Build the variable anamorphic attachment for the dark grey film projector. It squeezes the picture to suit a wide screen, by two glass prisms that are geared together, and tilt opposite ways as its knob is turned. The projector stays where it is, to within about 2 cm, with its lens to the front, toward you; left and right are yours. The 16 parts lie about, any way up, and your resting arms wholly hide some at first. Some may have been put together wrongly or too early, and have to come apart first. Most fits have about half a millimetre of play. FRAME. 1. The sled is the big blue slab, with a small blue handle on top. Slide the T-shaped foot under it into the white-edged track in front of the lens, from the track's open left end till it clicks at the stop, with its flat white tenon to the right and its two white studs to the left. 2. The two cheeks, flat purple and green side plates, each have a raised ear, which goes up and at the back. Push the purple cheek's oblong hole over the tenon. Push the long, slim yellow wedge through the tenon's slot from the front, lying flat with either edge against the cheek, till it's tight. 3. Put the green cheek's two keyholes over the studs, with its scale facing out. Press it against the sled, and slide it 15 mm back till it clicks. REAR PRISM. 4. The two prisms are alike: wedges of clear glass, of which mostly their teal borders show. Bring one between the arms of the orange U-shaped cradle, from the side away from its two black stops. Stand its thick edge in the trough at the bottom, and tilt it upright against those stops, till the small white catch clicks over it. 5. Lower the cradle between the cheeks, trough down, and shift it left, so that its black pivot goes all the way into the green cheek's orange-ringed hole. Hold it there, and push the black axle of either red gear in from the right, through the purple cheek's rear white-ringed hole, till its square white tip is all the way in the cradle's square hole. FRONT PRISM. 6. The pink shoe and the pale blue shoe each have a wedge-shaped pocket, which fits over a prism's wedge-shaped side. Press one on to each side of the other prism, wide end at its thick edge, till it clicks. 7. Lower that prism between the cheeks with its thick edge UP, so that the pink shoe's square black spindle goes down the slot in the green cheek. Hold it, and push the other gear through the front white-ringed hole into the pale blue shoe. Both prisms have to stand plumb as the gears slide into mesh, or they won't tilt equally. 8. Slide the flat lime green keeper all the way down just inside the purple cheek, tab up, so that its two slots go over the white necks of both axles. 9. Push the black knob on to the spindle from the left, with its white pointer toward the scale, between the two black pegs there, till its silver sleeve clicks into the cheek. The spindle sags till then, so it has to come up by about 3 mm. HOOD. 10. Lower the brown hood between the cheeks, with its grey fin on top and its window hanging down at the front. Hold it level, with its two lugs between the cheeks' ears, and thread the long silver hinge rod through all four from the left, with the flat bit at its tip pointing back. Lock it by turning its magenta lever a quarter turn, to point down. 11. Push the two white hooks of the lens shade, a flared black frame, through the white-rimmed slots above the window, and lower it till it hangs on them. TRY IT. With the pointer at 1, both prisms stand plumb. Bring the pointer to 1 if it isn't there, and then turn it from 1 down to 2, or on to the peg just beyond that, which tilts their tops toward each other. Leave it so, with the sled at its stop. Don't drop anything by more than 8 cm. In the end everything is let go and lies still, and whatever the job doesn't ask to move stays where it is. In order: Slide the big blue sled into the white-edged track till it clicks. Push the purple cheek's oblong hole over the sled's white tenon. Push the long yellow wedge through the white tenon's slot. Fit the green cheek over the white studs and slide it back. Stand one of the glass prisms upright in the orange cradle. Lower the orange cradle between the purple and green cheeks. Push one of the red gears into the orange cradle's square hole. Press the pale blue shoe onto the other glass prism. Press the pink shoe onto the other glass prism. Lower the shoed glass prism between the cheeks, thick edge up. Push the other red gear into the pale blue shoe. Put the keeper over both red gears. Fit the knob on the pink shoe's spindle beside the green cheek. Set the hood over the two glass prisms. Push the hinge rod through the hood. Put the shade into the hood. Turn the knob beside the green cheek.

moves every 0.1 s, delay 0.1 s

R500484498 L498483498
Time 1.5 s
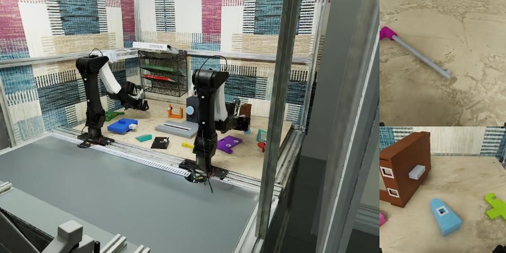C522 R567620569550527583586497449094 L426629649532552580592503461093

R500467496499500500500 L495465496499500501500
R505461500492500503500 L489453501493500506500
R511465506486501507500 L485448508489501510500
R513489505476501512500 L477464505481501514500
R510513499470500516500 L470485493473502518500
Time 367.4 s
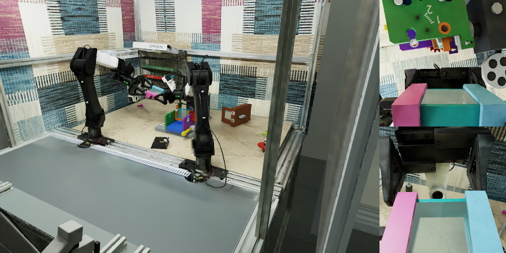C522 R458595605407510536534485593087 L447593607589540479530481593093

R495497497 L504503497
R495497497 L504503497
R495497497 L504503496
R495497497 L504503496500502501481
R495497497 L503502496500502500481
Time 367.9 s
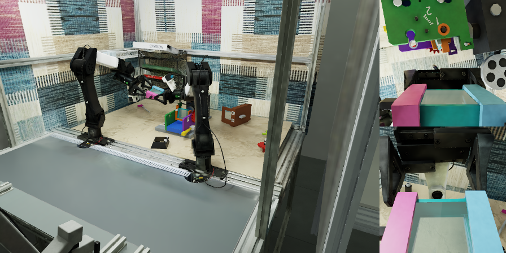C522 R458596605407511536535485593087 L447593608589541480530480593089

R496496498 L503502494499503500490
R495496496502498500490 L503500495500503499500
R495495496502498500490 L503500495500503499500
R495495496502498500490 L503500495500503499500
R495495496502498500490 L503500495500503499500
R495495496502498500490 L503500495
R495495496502498500490 L503500495500503499500
R495495496502498500490 L503500495500503499500
R495495496502498500490 L503500495500503499500
R495495496502498501490 L503500495500503499500
R495495496502498501490 L503500495500503499500
R495495496502498500490 L503500495500503499500
R495495496502498500490 L503500495500503499500
R495495496502498500490 L503500495500503499500
R495496496502498500490 L503500495500503499500
R495495496502498501490 L503500495500503499500
R495495496502498501490 L503500495500503499500
R495495496502498500490 L503500495500503499518
R495495496502498500490 L503500495500503499518
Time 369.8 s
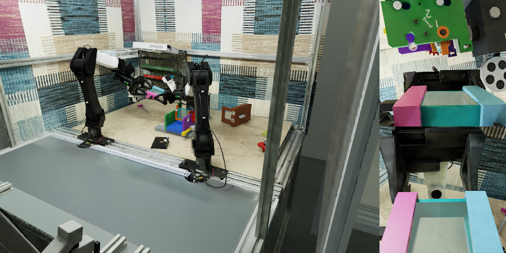C522 R458596606408511538536485592088 L447594607588542480530481593079

R494495495502497501490 L503499496500503499510
R493495493502496501490 L503499498501503498500
R493495493502496501490 L503499498501502498500
R494495493502496501490 L503498498
R494495493502496501490 L499497500
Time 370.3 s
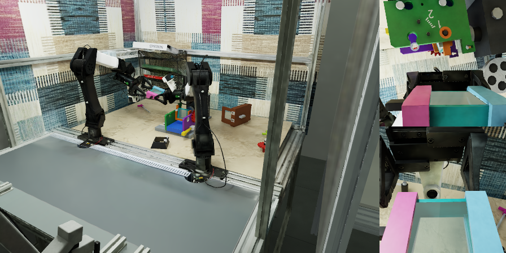C522 R458596606409511539537485592088 L447594607588542479531482593092

R494495493502496501490 L494495501
R494495493502496501490 L494495501
R494495494502496501490 L493493502
R497495495502497501490 L493492504
R498496496502497501490 L492491505
R499497497 L491492507
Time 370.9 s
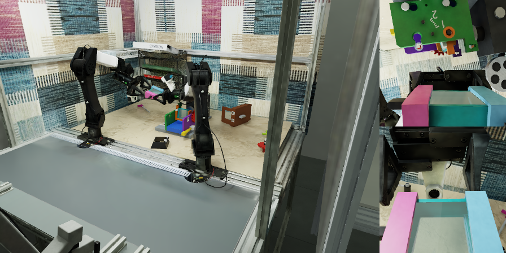C522 R456595605408510537535484592088 L445593606588543478533481593092

R501498499 L490492507
R503500502 L490493507
R505501504 L492494507
R509503508498505499490 L493495507
R510503509498506499490 L494496509500497500500
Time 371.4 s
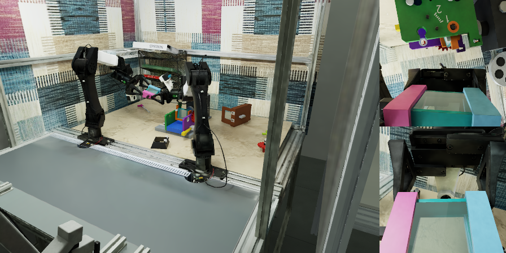C522 R453594602405508531529482594088 L444592605588541475535481592092

R510504509498506499490 L494496510500496500500
R510504509498505499490 L494496510500496500500
R507503507498505499490 L494497510500496500500
R506503506498504499490 L495497508
R503502503498502499490 L498499504
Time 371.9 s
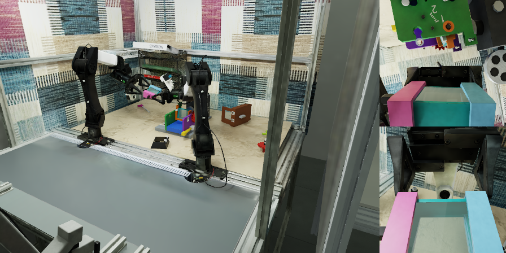C522 R455594603406509533531483593088 L443591607588541477533479592092

L499500502
hold
R499498500
R500497500
R500496500
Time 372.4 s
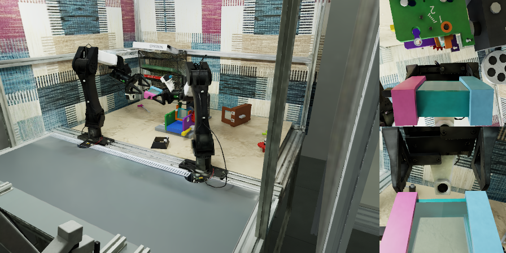C522 R455595604407511534533485593088 L442591608588541478532480592093

R500496500
R499496500
R499496500
R499496500
R500497500
R500497500
R500498500
R500498500
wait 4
L502501499
L503502498
L504502498499501500500
L504503498
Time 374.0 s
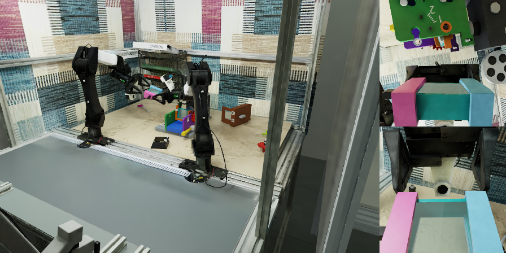C522 R455595604407510534532484593088 L442591608589541478532480593093

L504504498
L505504498
L505504497
L506505497
L504505496
